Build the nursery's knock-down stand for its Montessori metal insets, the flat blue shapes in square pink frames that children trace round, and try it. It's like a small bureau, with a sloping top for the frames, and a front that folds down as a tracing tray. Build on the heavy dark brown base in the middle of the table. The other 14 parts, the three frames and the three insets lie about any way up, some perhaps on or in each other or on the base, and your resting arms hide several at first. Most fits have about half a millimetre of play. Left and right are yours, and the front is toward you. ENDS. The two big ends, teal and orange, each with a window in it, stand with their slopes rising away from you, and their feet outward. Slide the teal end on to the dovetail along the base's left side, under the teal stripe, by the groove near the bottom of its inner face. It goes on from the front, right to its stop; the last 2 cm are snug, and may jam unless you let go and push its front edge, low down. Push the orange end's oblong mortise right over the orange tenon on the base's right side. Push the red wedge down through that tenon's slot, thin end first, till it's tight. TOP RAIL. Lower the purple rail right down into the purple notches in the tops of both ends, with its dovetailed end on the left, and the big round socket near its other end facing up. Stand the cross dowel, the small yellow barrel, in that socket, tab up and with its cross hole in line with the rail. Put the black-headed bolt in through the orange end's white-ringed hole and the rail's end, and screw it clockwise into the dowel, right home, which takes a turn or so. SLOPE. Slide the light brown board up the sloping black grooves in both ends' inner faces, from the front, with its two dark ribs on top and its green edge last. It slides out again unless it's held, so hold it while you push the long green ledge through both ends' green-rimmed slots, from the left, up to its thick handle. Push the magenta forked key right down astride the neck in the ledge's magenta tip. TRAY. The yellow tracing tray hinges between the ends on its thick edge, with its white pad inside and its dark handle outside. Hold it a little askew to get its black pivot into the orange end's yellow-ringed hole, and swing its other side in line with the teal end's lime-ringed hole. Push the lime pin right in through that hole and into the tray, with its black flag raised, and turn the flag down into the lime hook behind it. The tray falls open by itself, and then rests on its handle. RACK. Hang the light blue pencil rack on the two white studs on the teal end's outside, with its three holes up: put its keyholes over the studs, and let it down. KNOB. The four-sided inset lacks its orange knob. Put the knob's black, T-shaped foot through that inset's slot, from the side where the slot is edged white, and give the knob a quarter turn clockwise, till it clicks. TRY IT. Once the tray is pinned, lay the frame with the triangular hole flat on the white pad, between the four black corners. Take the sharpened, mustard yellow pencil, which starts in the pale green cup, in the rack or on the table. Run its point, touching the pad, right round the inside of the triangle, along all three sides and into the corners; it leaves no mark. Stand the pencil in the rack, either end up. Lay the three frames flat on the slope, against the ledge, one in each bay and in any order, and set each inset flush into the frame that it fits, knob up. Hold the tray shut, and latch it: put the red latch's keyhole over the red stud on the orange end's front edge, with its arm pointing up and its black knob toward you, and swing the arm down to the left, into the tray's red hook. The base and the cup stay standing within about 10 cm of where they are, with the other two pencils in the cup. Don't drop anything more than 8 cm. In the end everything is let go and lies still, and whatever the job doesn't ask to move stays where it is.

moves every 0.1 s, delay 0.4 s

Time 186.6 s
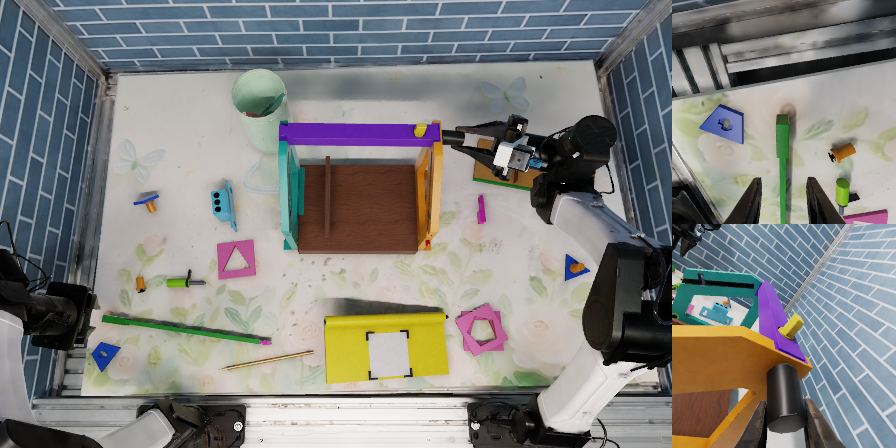C575 R549664334402500521516435574025 L387694262498600502515498599033

R498495501470500506490
R498495501466500507490
R498494501465500507490
R500500500500500500490
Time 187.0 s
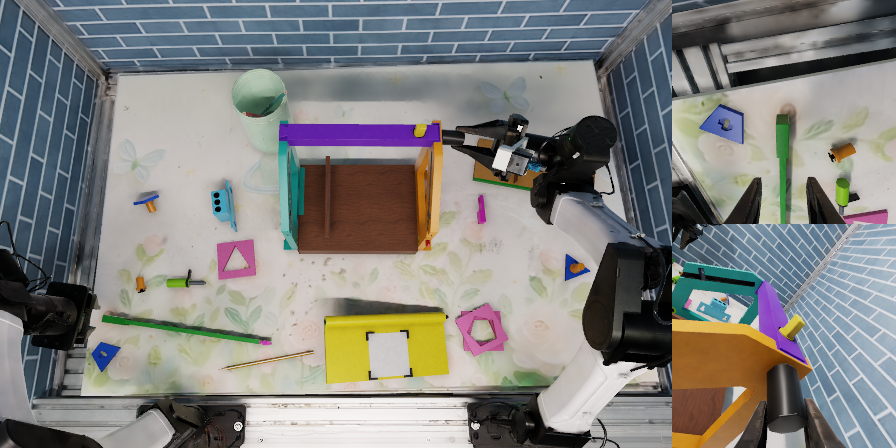C575 R549664334402500521516437576024 L387694262498600502515498599033

R500500500500500500490
hold
hold
hold
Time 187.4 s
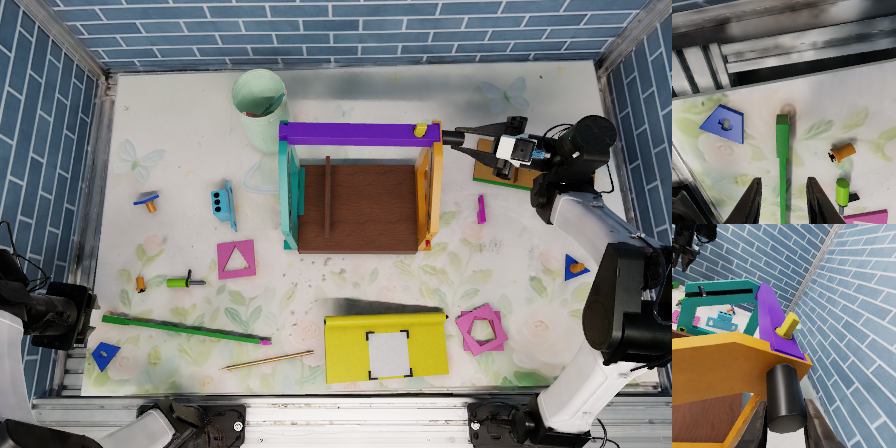C575 R548664334402500520518452586024 L387694262498600502515498599033

R500500500500500500516
R500500500500500500516
R500500500500500500512
hold
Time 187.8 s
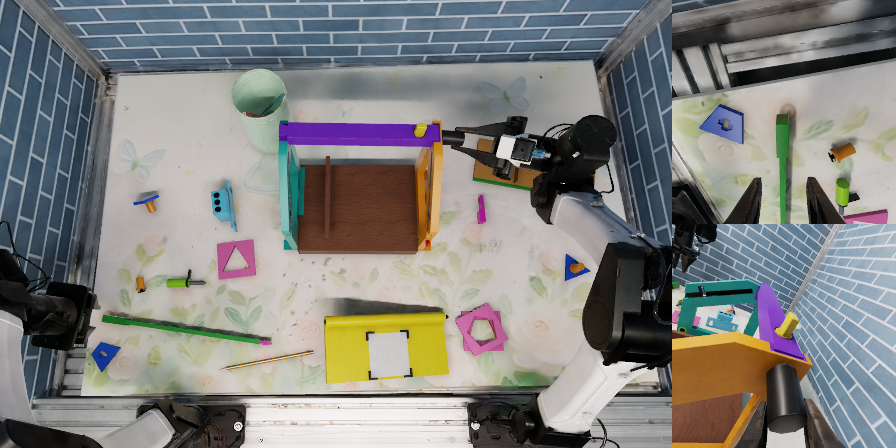C575 R548664334402500520518451586026 L387694262498600502515498599033

hold
hold
hold
hold
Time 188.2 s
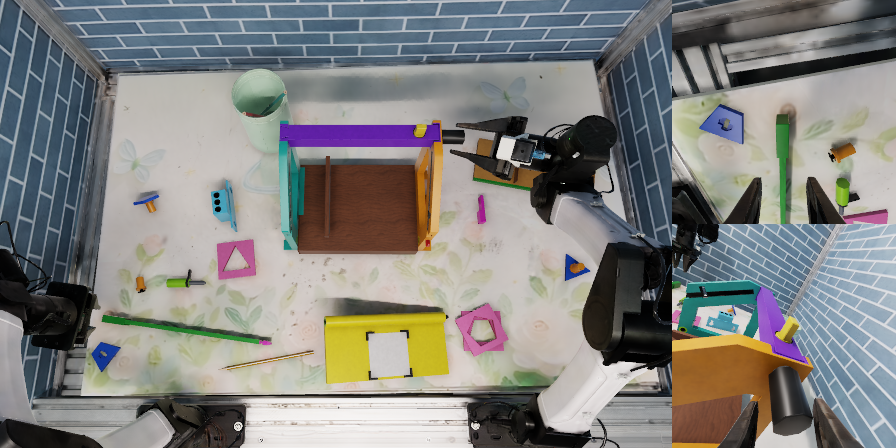C575 R548663333402500520517450585039 L387694262498600502515498599033

hold
hold
hold
hold
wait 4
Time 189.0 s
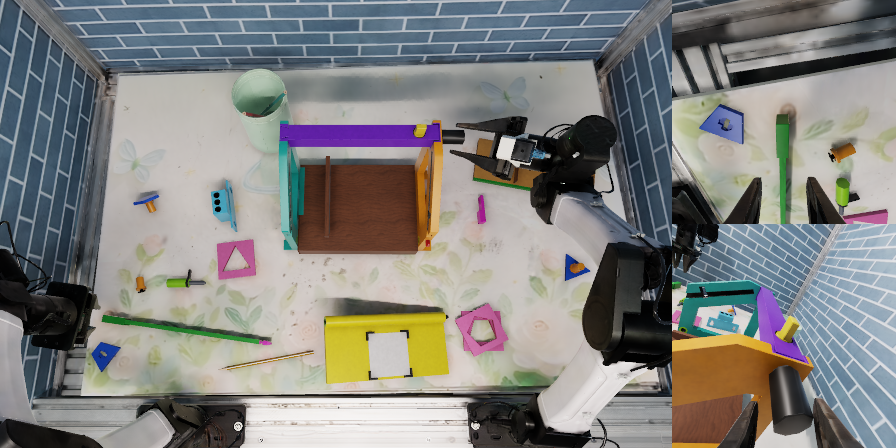C575 R548664333402500520517451585039 L387694262498600502515498599033

R500500500502500500500
R500500500512500497500
R501500500523500495500
R501499500537501492500
R502497501548501490500
R503496501557501488500
R504496501563501487500
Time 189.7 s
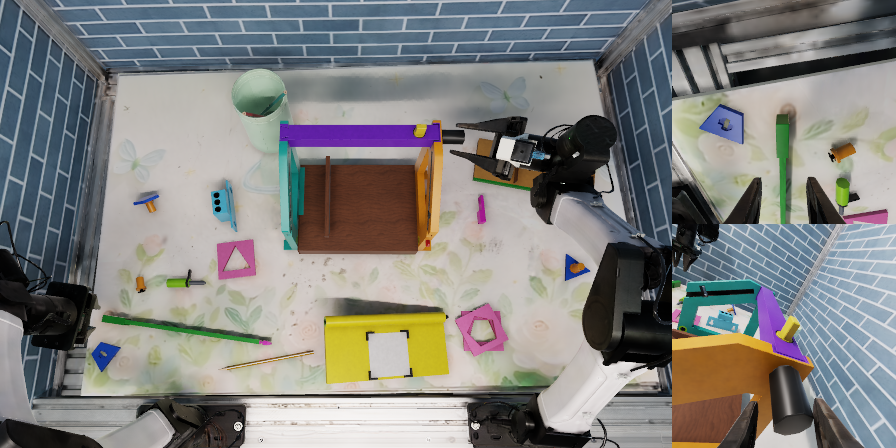C575 R548664333402500520516442580039 L387694262498600502515498599033

R504495501567501486500
R504494501569501485500
R504495501564501486500
R504494501558501487500
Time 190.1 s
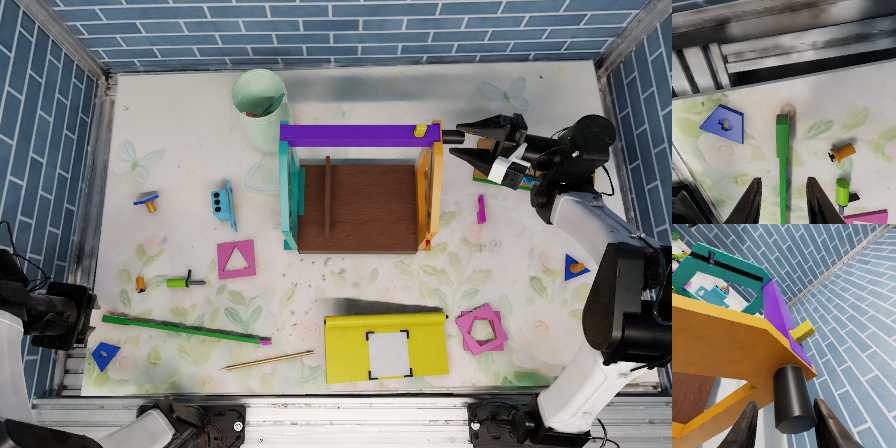C575 R549665334402501520508410542039 L387694262498600502515498599033

R504493501546501490500
R504492501537501492500
R504493501525501495500
R504493501518501496500
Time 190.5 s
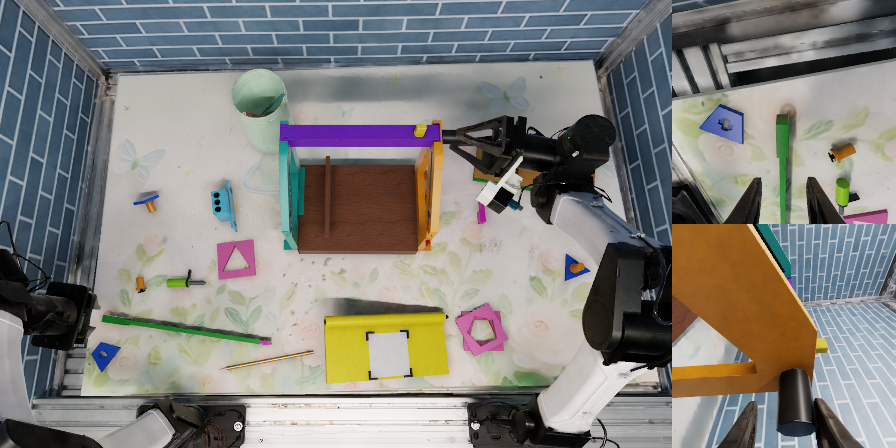C575 R549665335402501520496401487039 L387694262498600502515498599033

R504493501512501498500
R504493501508501498500
R504492501506501499500
R504493501505501499500
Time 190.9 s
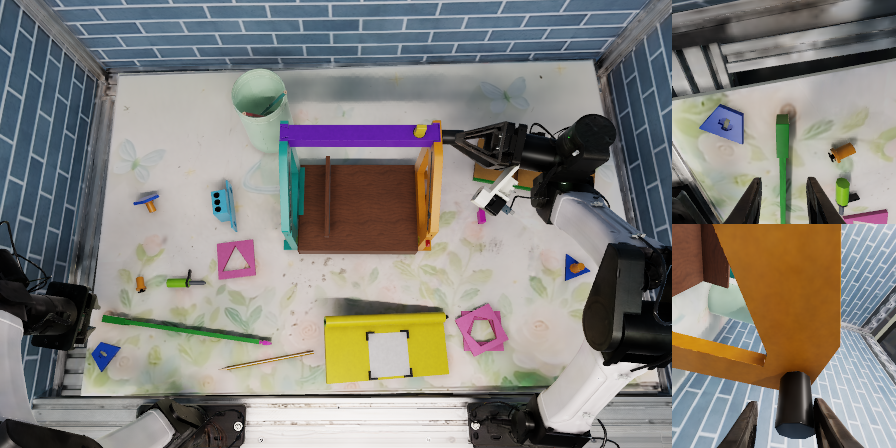C575 R549665335402501520492406467039 L387694262498600502515498599033

R504492501505501499500
R502493501504501500500
R501495501
R500498501
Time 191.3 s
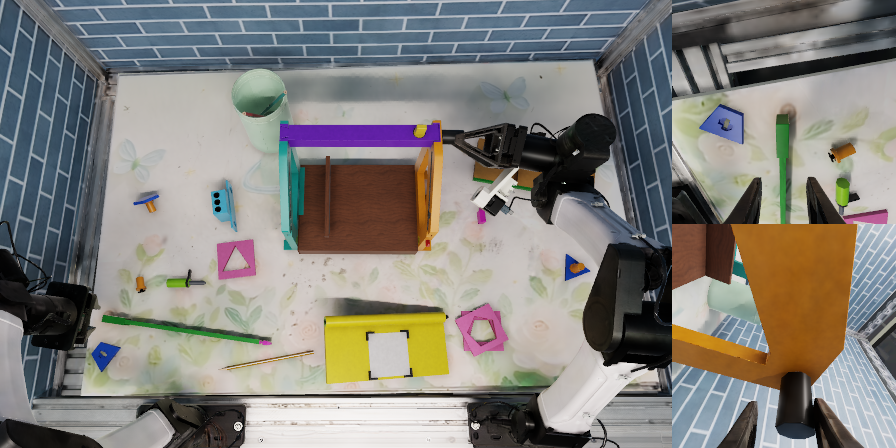C575 R549664335402501521491408463039 L387694262498600502515498599033

hold
hold
hold
R500502501
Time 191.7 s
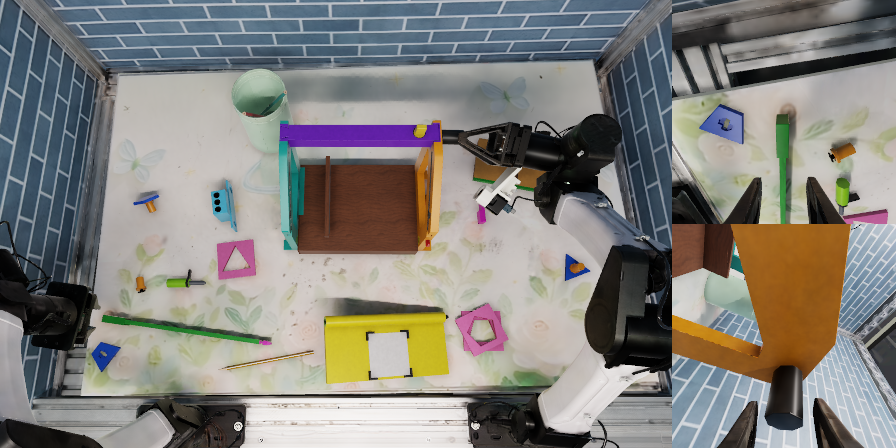C575 R550663335402501521490409459039 L387694262498600502515498599033

R500503501
R500503501
R500503501
R500503501
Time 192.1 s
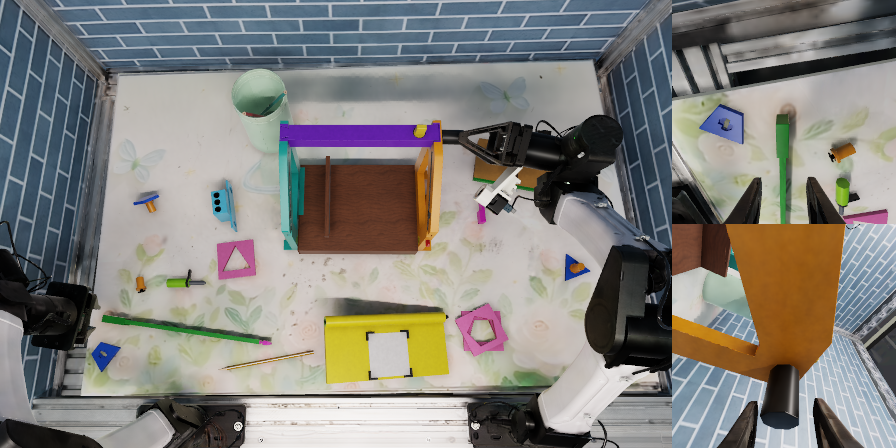C575 R550662335402500521491409459039 L387694262498600502515498599033

R500503501
R500504500
R500504500
R500504500
R500504500
R500504500
R500503500
R500502500
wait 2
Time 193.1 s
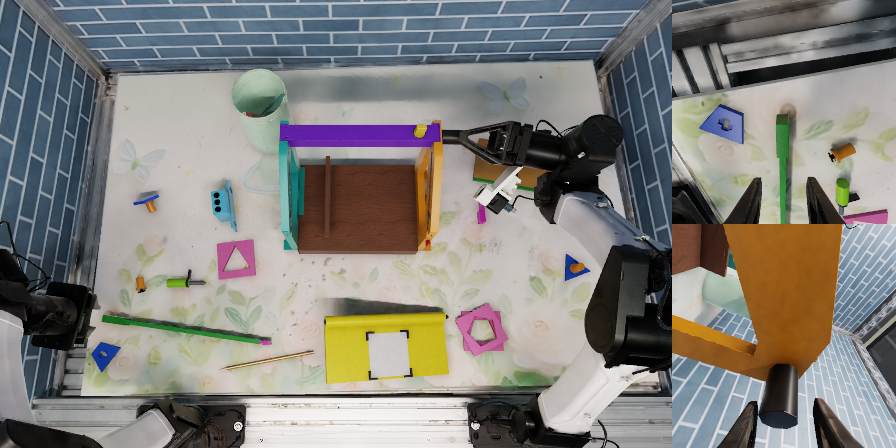C575 R550662336402500521491409459039 L387694262498600502515498599033

R500502500499500499495
R501503501499501499495
R501501501499501499493
R501497500501501500493
R501495500501500500493
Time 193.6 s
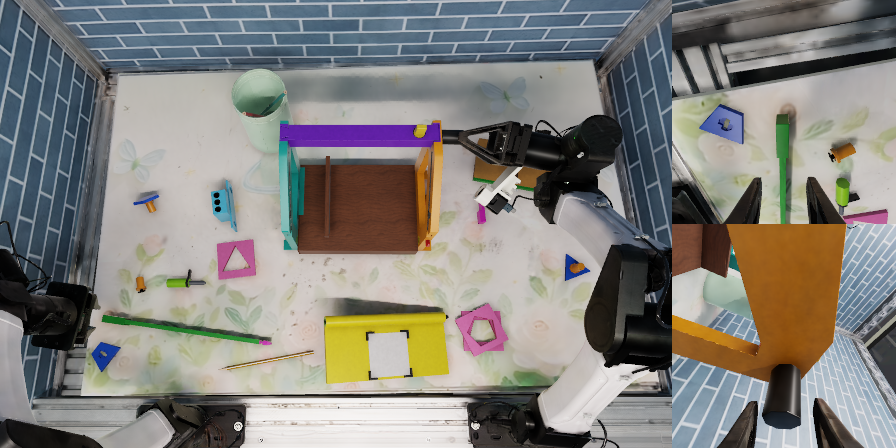C575 R550663336402501521491409460038 L387694262498600502515498599033

R500496500500500500493
R500497500497501500493
R501498500495501501493
R500498500481501504495
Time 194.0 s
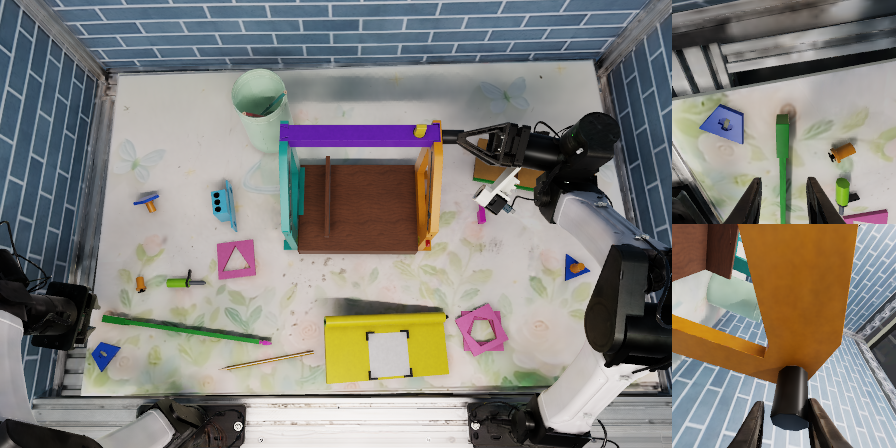C575 R550664336402501521490409460028 L387694262498600502515498599033

R500498500467501508495
R500498500456501510506
R500499500451501511500
R500499500450501511500
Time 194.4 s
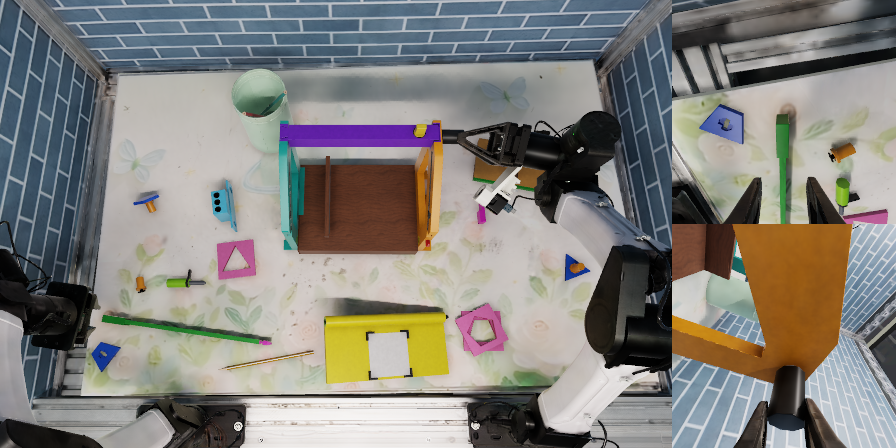C575 R550663336402501521491408463025 L387694262498600502515498599033

R500499500449501512500
R499499500448501512500
R499499500448501512500
R499499500449501512500
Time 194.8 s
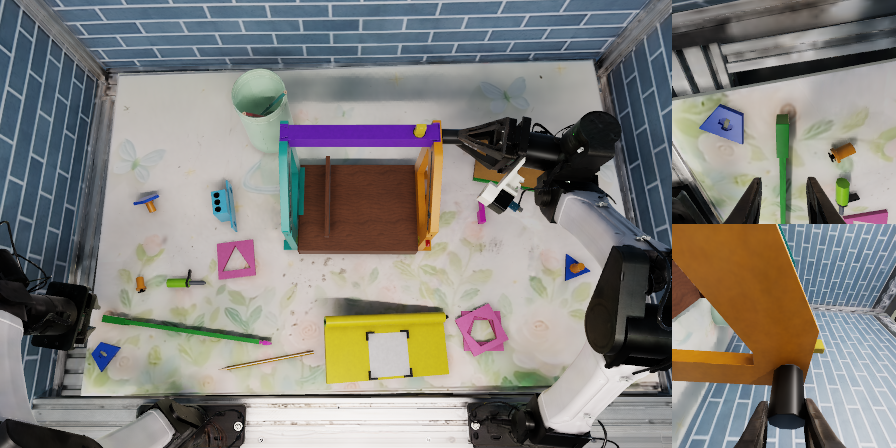C575 R550664335402501521500400508024 L387694262498600502515498599033

R499499501449501512500
R500500500500500500500
R500500500500500500500
R500500500504500499500
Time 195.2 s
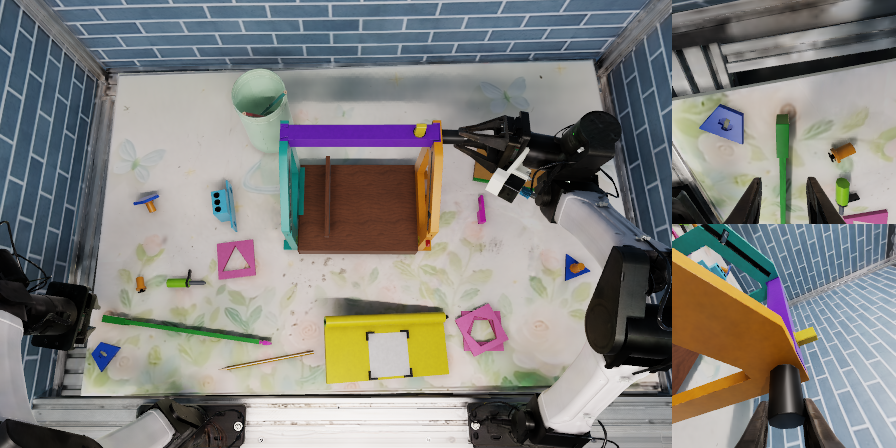C575 R550663334402501520510414551024 L387694262498600502515498599033

hold
hold
R499499500488500503490
R498497501477501506490
